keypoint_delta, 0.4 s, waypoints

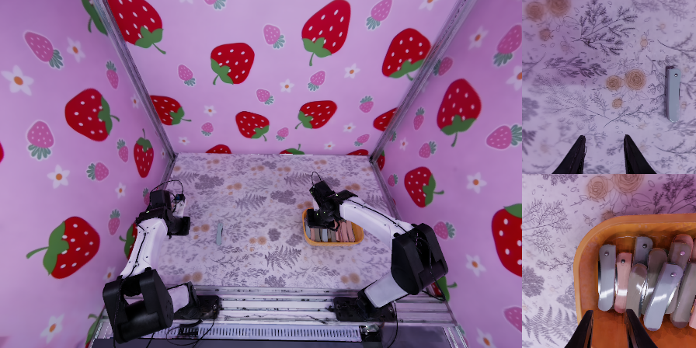R 213 806 391, -12 97 20, 99 13 -1, 29. L -309 781 362, 1 95 32, 100 -1 -2, 34. Camera 895, 0 78 63, 100 0 0

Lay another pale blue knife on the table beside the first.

R500500500505501500496499500 L497489501504497510495497510
